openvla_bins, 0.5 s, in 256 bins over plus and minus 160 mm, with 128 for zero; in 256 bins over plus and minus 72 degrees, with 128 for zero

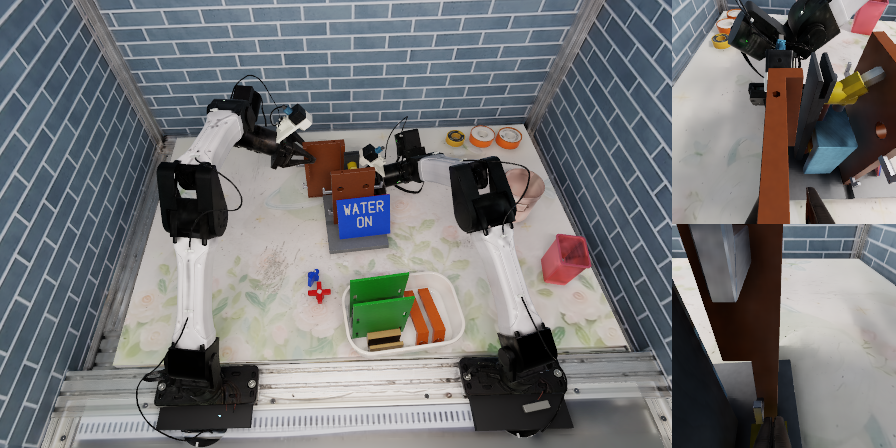R 42 -107 1043, -96 22 19, -7 -81 58, 0. L -63 -167 934, 89 22 40, 8 79 -61, 24. Camera 836, -2 -57 -82

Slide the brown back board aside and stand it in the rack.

128 128 128 128 128 128 0 129 137 138 124 124 130 108
